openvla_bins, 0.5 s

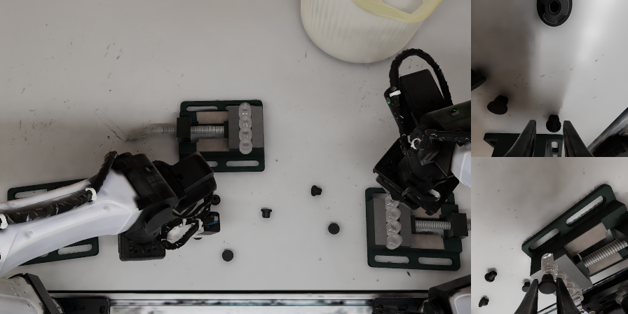R 252 55 824, 0 35 94, 75 62 -23, 17. L -152 124 853, -20 32 93, 8 95 -31, 27. Camera 878, -1 -33 -94

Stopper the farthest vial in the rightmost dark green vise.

128 128 128 127 128 128 0 128 129 129 129 129 128 75
